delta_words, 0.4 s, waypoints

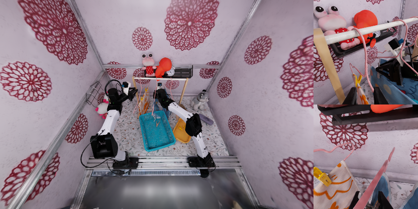R -4 621 675, -28 26 92, 96 16 25, 23. L -173 503 565, 66 1 75, 74 10 -66, 26. Camera 891, 0 77 63, 100 0 0

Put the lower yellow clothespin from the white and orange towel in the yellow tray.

R right 1 down 1 tipaway 0 close 2 L right 0 tipaway 0 open 1
